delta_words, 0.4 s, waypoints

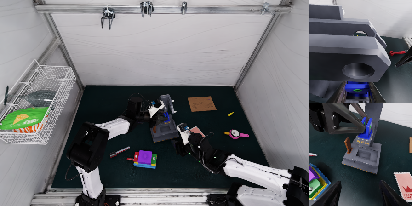R 127 739 383, -45 53 72, 85 1 52, 65. L 60 711 501, 93 29 24, 26 -1 -97, 38. Camera 877, 1 77 64, 100 -1 0

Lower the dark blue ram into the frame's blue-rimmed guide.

R right 0 tipaway 0 open 1 L right 1 down 11 tipaway 0 close 3
